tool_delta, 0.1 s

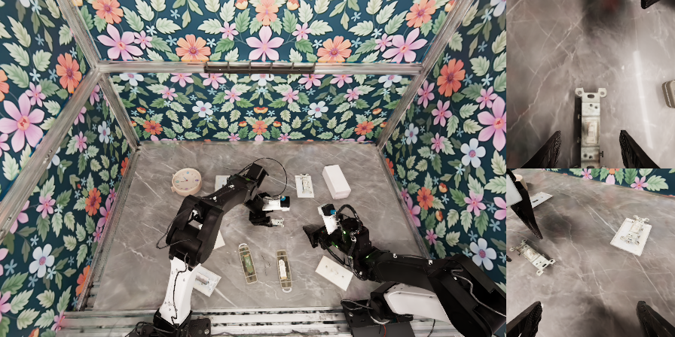R 236 845 417, -46 48 75, 86 1 52, 91. L 77 872 450, 54 84 -6, -8 -2 -100, 56. Camera 923, 1 79 61, 100 -2 0

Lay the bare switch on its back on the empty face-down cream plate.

R500500500500500500501 L489496522500500500499
